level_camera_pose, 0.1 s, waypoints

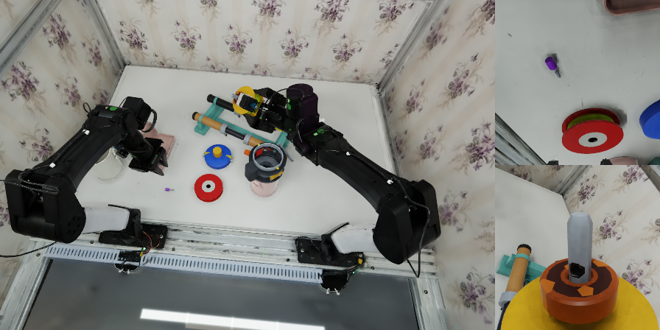R 21 560 521, -69 27 68, 39 -65 65, 59. L -248 718 395, 30 95 -2, 31 -8 95, 24. Camera 839, 2 87 50, 100 -2 0
R505640380431527568539435565059 L438679349530595498531492595024

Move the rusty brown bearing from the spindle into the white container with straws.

R505639380431526567539435565053 L458655358553584509537467587037
